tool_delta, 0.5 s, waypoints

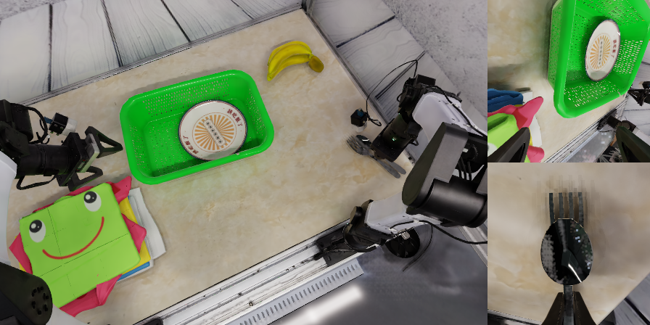R 363 768 338, 0 100 -2, 68 1 73, 8. L -310 641 267, 55 77 31, 67 -63 39, 87. Camera 809, 0 93 38, 100 0 0

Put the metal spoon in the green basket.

R518493457499501497492 L500500500500500500501
